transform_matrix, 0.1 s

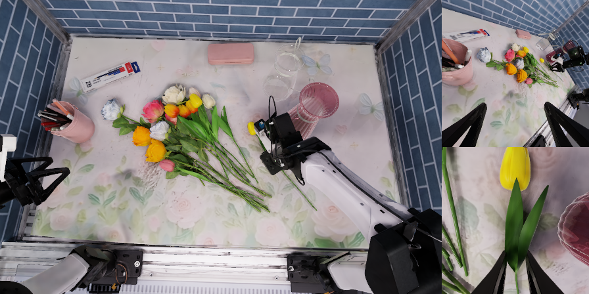R 318 -172 26, 22 2 -98, 56 -82 11, 29. L 236 380 196, 59 -59 -54, -35 -80 49, 92. Camera 146 -9 747, 26 0 -96, 3 -100 1
right matrix: 0.800 0.560 0.216 0.318 0.570 -0.822 0.018 -0.172 0.187 0.109 -0.976 0.026; gripper: 0.029
left matrix: 0.726 -0.349 0.593 0.236 0.103 -0.797 -0.595 0.380 0.680 0.493 -0.543 0.196; gripper: 0.092

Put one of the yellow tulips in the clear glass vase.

right matrix: 0.800 0.561 0.212 0.316 0.571 -0.821 0.015 -0.174 0.182 0.109 -0.977 0.022; gripper: 0.028
left matrix: 0.725 -0.349 0.593 0.236 0.102 -0.798 -0.594 0.380 0.681 0.491 -0.543 0.196
